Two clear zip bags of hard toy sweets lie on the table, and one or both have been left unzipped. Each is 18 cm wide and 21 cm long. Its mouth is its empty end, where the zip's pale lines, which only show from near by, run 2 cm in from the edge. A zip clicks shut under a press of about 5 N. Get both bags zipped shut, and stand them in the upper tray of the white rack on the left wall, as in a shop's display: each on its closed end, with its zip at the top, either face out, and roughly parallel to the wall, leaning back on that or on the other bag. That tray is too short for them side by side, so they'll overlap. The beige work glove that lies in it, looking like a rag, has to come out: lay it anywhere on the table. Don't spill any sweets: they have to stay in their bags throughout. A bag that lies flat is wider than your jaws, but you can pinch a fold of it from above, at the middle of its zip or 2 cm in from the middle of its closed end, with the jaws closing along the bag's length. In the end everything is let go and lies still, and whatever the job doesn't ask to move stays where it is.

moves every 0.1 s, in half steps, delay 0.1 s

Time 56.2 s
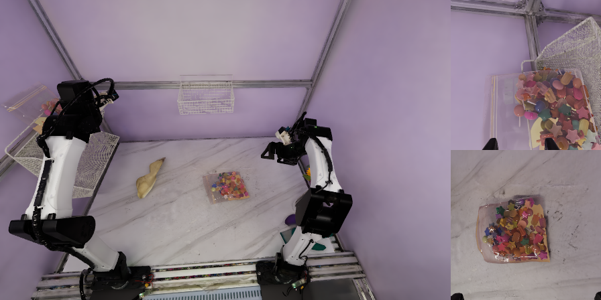C548 R551652378447579531585551516092 L378593384433524570524597489031

L551512465508510497500
L561528462505512496500
L552516469505510496500
L554506478508510494500
L561500487511510489500
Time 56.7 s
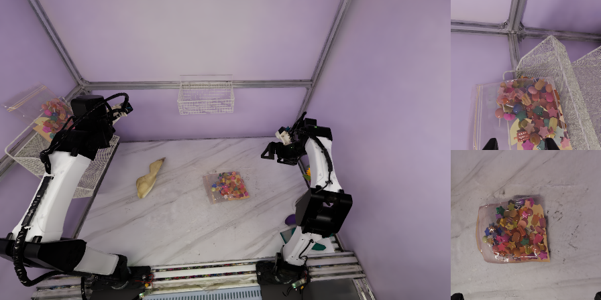C548 R551652378447579531585551516092 L389598379441526576525596487031

L575510489510514487500
L561508490507512489500
L554514488505506483500
L555520489504502476500
L567532488500502472500
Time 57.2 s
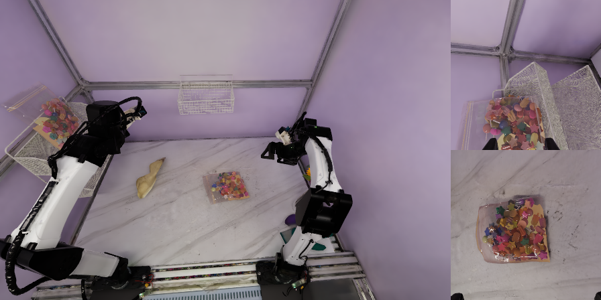C548 R551652378447579531585551516092 L402602379450528582533594488031

L551530490498502478500
L544540488493498475500
L546548484490494472500
L555556482488492469500
L563564476487490467500
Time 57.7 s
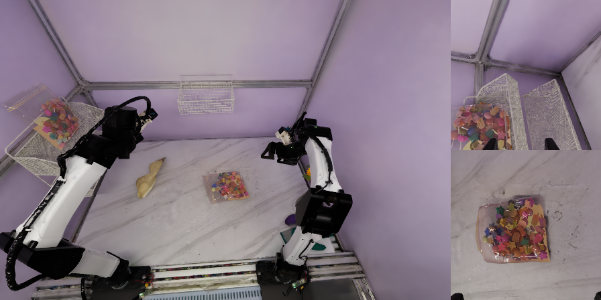C548 R551652378447579531585551516092 L415609377459538583548586485031

L555570469486484466500
L545566467485480468500
L541564462487476467500
L542562459488472469500
L535556460489472473500
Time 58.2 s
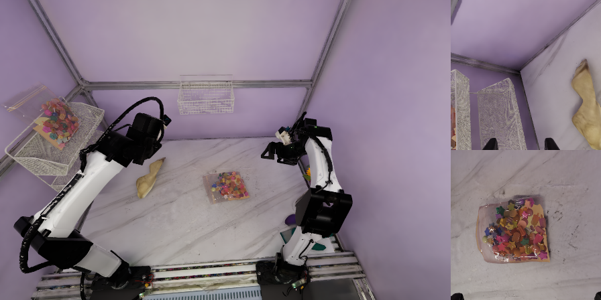C548 R551652378447579531585551516092 L429622373463553576568572483031

L537556460492470473500
L539556459495466474500
L537548463497470477500
L542546469501470476500
L544544475503470475500
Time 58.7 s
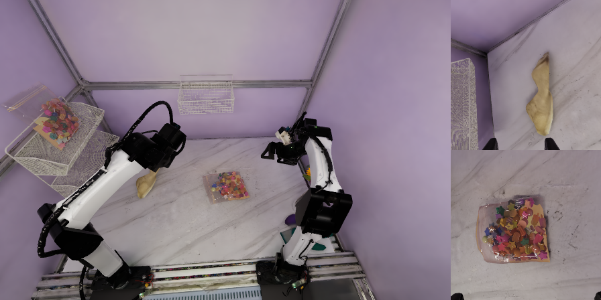C548 R551652378447579531585551516092 L440633368464563569582556491031

L548542480506472475500
L555544482504474476500
L556546481506474475500
L559548481506474475500
L538534483502480483500
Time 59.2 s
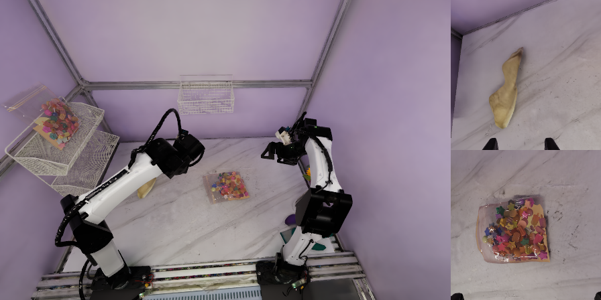C548 R551652378447579531585551516092 L454642365467566567591540506031

L538538483502480483500
L544542481501480482500
L555550477501480479500
L545544480498486484500
L545546480498484484500
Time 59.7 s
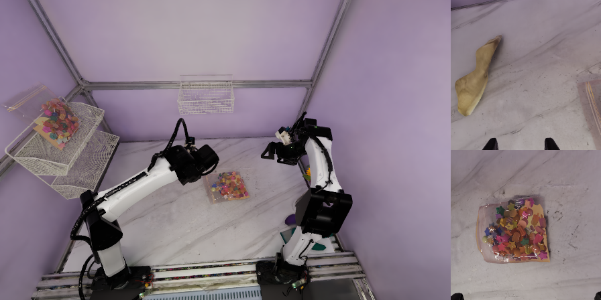C548 R551652378447579531585551516092 L465651362470570565595526516031

L546550481498482481500
L557560478498480481500
L546550481499486486500
L545550480498486484500
L544550481498484481500
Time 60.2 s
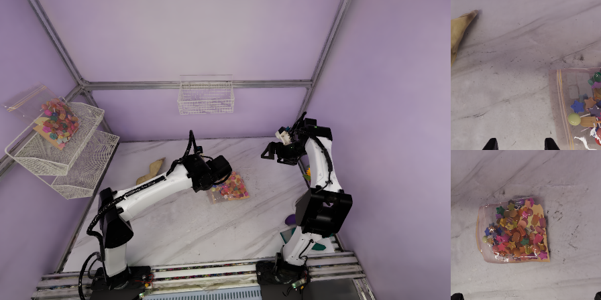C548 R551652378447579531585551516092 L476659359475573563596512525031

L548564477496482482500
L539564479494486489500
L534562478494488492500
L524552481495490494500
L519544485495490494500
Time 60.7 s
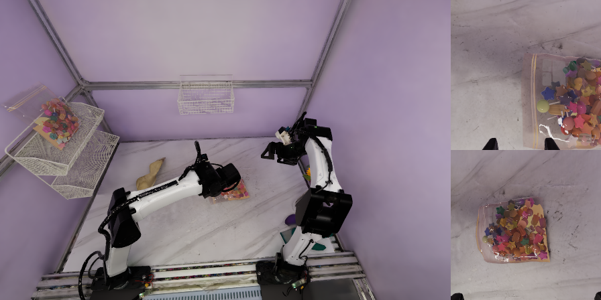C548 R551652378447579531585551516092 L485668357480577561594497534031

L516542485493492498500
L512540486494494502500
L507536487494496505500
L504532486494496505500
L502530486495498507500
